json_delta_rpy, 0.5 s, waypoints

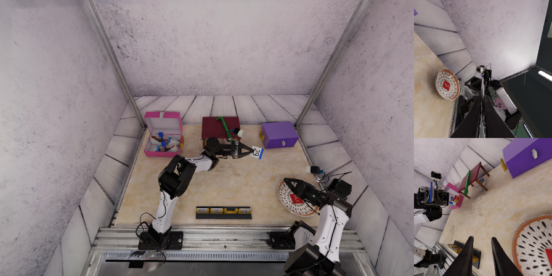R 212 -296 179, 76 51 -40, 14 -73 -66, 29. L 328 -124 260, -20 -97 15, -31 21 93, 2. Camera -139 71 902, 65 2 -76, 0 -100 -2

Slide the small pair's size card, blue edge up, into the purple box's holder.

{"right": {"position": {"x": 26.6, "y": 45.3, "z": 49.0}, "rotation": {"roll": 21.2, "pitch": -7.7, "yaw": -4.1}}, "left": {"grip": 0.00}}
